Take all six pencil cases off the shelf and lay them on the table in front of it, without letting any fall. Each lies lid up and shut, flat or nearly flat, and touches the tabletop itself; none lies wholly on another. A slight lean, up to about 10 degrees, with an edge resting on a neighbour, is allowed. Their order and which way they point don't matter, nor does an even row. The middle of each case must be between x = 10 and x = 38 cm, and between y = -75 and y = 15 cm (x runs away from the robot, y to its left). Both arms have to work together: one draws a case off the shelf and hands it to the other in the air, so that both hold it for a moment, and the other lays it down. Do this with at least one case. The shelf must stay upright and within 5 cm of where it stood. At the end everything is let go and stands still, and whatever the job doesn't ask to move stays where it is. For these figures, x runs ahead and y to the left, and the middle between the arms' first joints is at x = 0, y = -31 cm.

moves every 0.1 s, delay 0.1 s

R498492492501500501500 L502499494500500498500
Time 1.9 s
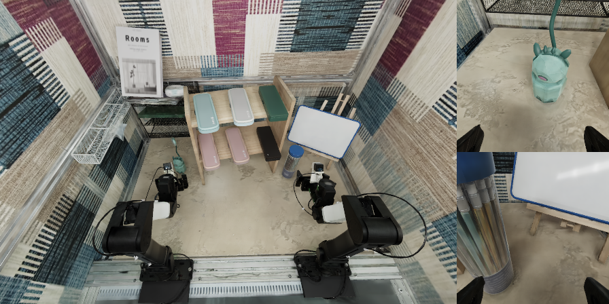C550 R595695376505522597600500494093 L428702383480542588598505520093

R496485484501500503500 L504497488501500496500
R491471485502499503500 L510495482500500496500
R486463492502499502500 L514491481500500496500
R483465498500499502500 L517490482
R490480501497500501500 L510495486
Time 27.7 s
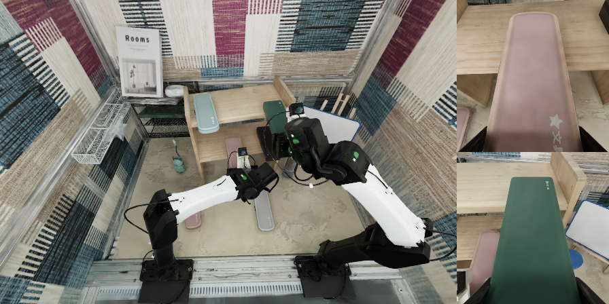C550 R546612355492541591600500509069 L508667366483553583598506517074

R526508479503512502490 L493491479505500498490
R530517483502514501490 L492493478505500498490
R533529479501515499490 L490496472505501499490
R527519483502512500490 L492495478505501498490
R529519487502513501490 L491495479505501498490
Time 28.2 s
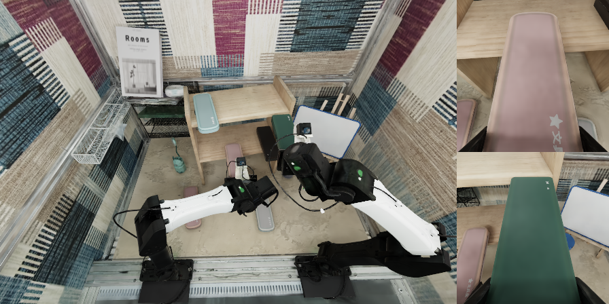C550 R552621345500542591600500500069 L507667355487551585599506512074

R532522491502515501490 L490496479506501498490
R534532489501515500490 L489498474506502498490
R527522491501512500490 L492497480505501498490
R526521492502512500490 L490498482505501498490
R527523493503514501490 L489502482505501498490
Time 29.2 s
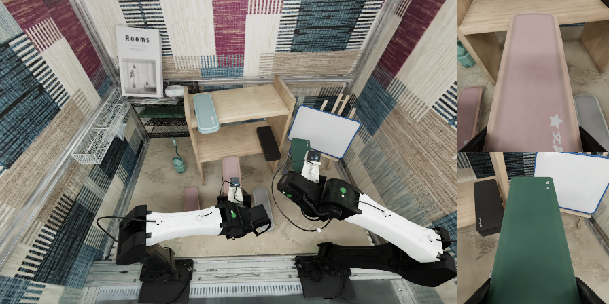C550 R565645339521546586597502475069 L500674341491549587600506507074

R526521496503512498490 L490509489503501497490
R526521496504513498490 L493510492503501496490
R527522497504514499490 L492512493502500495490
R531530496504515498490 L489518492501501496490
R525520497504512498490 L493512494501501496490
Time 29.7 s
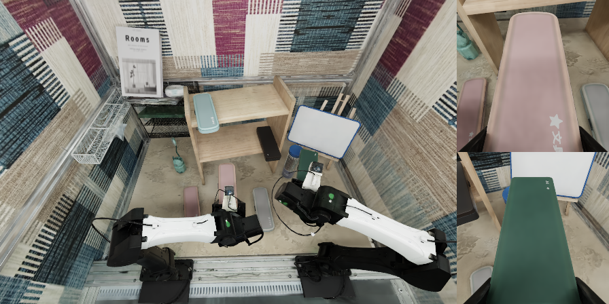C550 R571657337533548581593501462069 L496680337492549587600507505074

R523519497505512499490 L494514494501501496490
R523521498506513499490 L495516494500501495490
R528531498504515498490 L492523493499501496490
R523520498504511497490 L495517494499501496490
R521519498505511498490 L496517494499501495490
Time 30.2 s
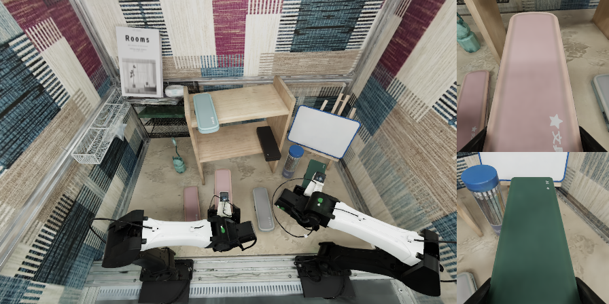C550 R578670336544549575586501449069 L491688335492550586600508505074

R520523498505511498490 L496519494499501495490
R525532497504513497490 L493525493499501495490
R521522497503510496490 L496519494499501496490
R519521498504509497490 L497518494499501495490
R518523498504510497490 L498519495499501494490
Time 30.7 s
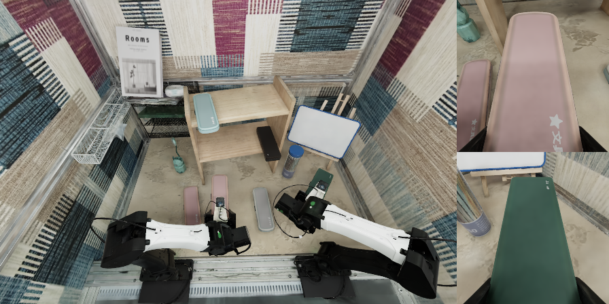C550 R584683335553550568578503437069 L488696334493551586600507505074

R523533496503511496490 L494526494499501496490
R518523497503509495490 L496520495499501496490
R517522496504507497490 L498520495499501496490
R517524496505507497490 L498523495499501496490
R522532492503508496490 L495530494499502497490
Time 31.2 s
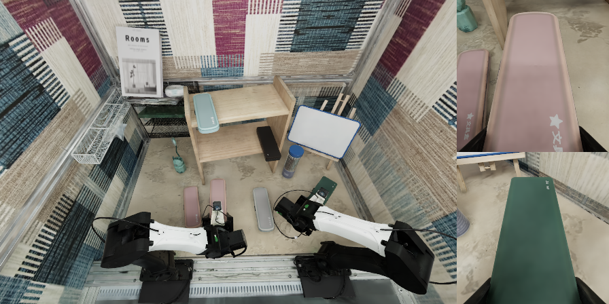C550 R589695334561550562571502429069 L485703333494552585600505504074

R517522494503506495490 L496524495
R516520493504504497490 L499523496499502497490
R515519492505503497490 L502521497500501496490
R519522488503503496490 L500524496
R518519489503502495490 L499523496
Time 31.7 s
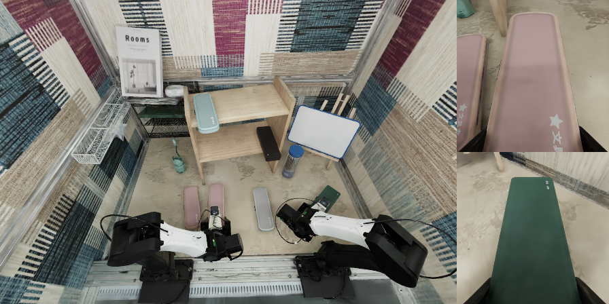C550 R595709329565550557565502424069 L482713332494553584600505504074

R513509494504501496490 L501515497500501497490
R510507496504501496490 L502513498500501497490
R508505497503500495490 L502512498500501497490
R509506496501500494490 L500513497
R510505496501500494490 L499512497
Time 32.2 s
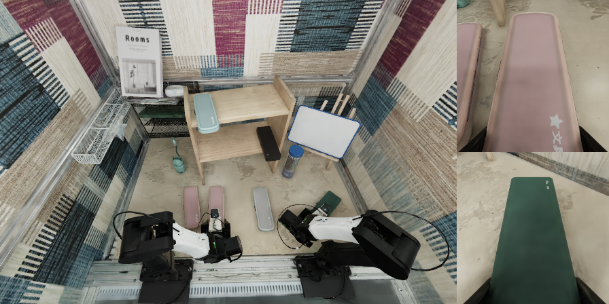C550 R597715328565550558565504424069 L482717331494553584600504504074

R509503497502500495490 L499511497
R509502496501500494490 L499510497
R509504495500500494490 L499510497
R509506494499500494490 L499510497
R509505494499500495490 L499509497
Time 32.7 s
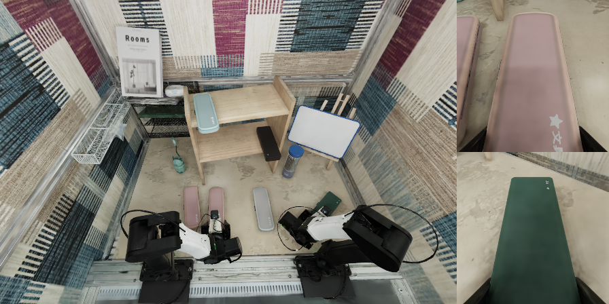C550 R597718328566547559565506424069 L482720331495553585600503504074

R507503494498500496525 L498507497499501500519
R506501494497500497525 L498504497499501500519
R506501493497500497522 L498504497499501500518
R507500493497500496500 L498504497
R507500493497500496500 L498504497
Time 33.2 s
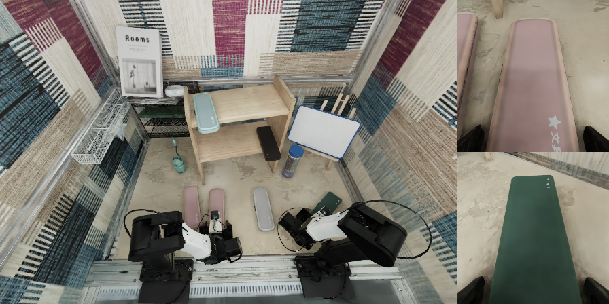C550 R598719328566546560565507424092 L482721331495553585600503504092

R507499494497500496500 L498504497
R506499495497500496500 L498503498
R504499497498500497500 L499502499
R503498498
R502499499
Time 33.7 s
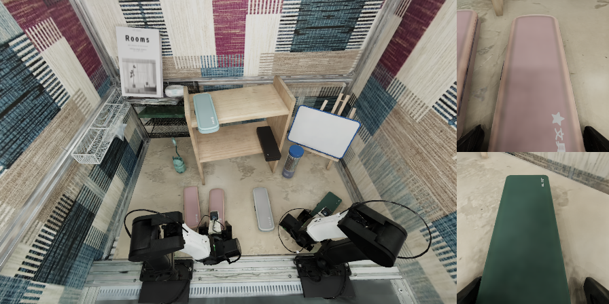C550 R599719326567546558565502424092 L482722331495554584600503503092

R501499500
hold
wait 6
R498493502 L500488501
R497487504 L500477501
R496475505 L501456505502499500500
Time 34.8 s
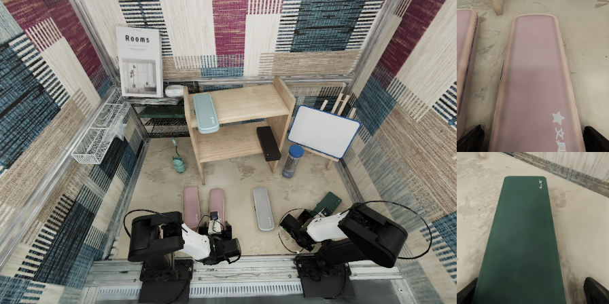C550 R600718326567546558565501424092 L481720331496554584600503503092

R494466506501498501500 L504440510503499500500
R496461502498496500500 L503431515504498502500
R499461498496494498500 L498429519504496504500
R494462501493491497500 L494431521504495507500
R488463505491489497500 L492431522505495509500
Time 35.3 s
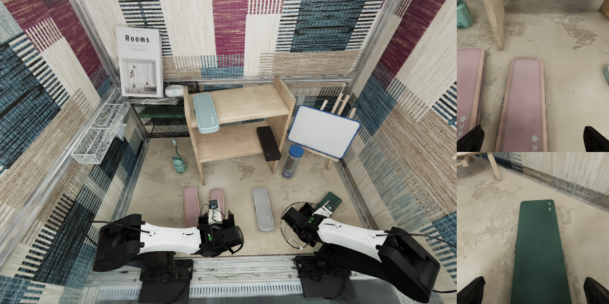C550 R597703329563546563566510426092 L485696336497552586600496506092

R475463515489484498500 L492430522505496508500
R465465521488481501500 L492428523506496508500
R457466526487477503500 L492427523506495507500
R451467529487474504500 L493426524507495506500
R447467531488472504500 L492426524507495506500
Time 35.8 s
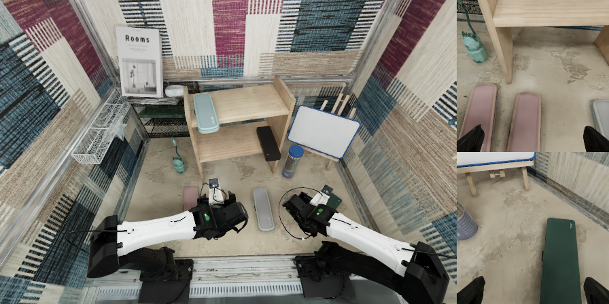C550 R588687337551551570580503440092 L486669345491547588599498511092

R444468534488470505500 L492429524506495507500
R443467536489470505500 L493430523506495507500
R442466537490469506500 L493430523506496507500
R446469533492470506500 L492438520505496506500
R450472529493472506500 L492445518505496506500
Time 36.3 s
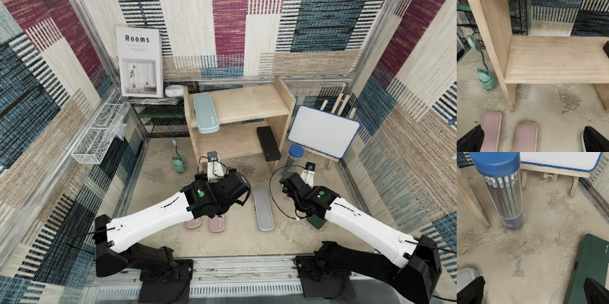C550 R572674351528562574594497467092 L486642355486540590599498516092

R454474526495474506500 L493451516504496506500
R463481519497480506500 L494467511503497506500
R464480518498481506500 L493466511503497505500
R465479518498481506500 L492465511504497504500
R464475521499482506500 L494460513505497503500
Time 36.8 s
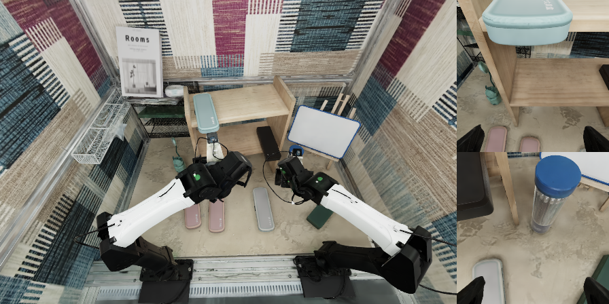C550 R564668358513567573599496485092 L485629359483537591598501518092

R467476518499483506500 L494462511505497502500
R474483511499486506500 L494474507503497502500
R477486508499488505500 L494479506503497502500
R479486507500489505500 L494482506503497502500
R478485509500489506500 L494480506503498502500
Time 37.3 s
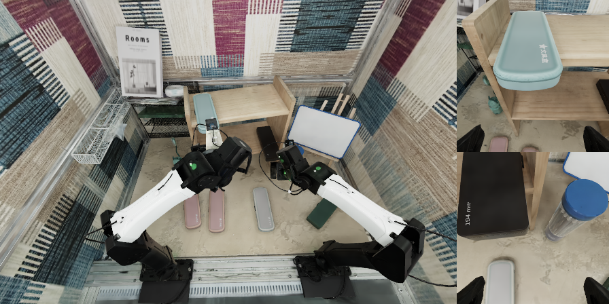C550 R558664363504570572600496498092 L485620362481534592598502519092

R479485509501490506500 L494479506503498501500
R481485508501491506500 L495481505503497501500
R481486508501491506500 L496483505503497500500
R481485508501491506500 L496485505503497501500
R481485508501492506500 L495485505503498501500
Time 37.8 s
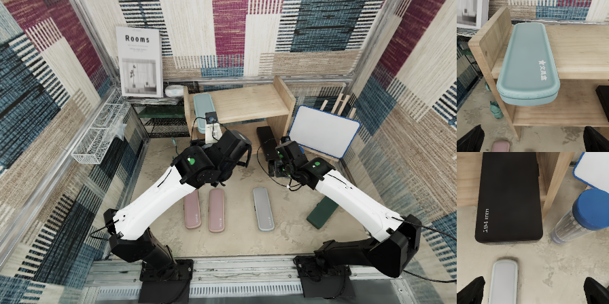C550 R555661366499571570600496505092 L485615364480533592598503520092

R482486507502492506500 L494485504503498500500
R484488505502494506500 L495487503503498500500
R486489504502495506500 L496489503503498499500
R487489504502495506500 L497492503502498499500
R486489504502495506500 L497492503502497499500
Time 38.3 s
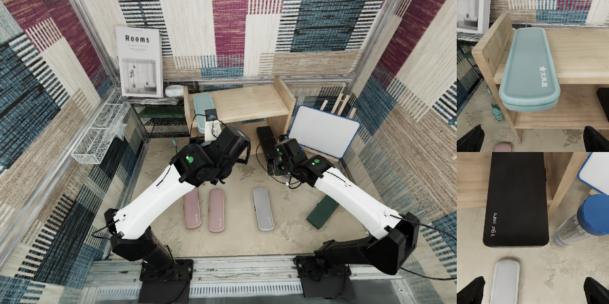C550 R554661366497572570600496508092 L485613364480532593598504520092

R486489504502495506500 L497492503502498499500
R488490504503496506500 L496494501502498499500
R492493503502498504500 L496496500
R495495503502499503500 L498497500
R497496502 L498497500
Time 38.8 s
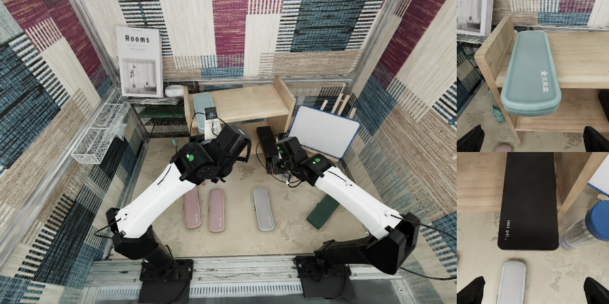C550 R552659367491571570599501512092 L484612365478531593598504522092

R498497501 L499497500
R500498501 L499498500
L500498499
hold
hold
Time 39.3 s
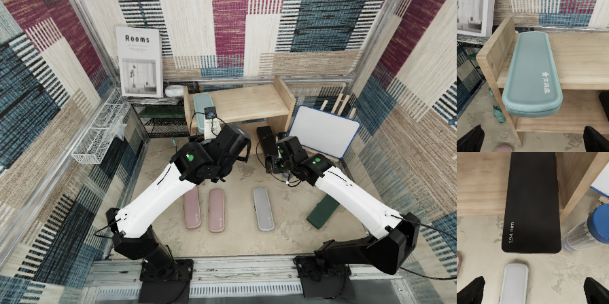C550 R551658368490570571599502512092 L484611365478531593598503522092

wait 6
R499511510 L497499507
R498521520500502500500 L494500514501499500500
R498524522 L494501515
R497525524 L496507520
R496520523 L501511523497503501500
R495514523 L502513524497503501500
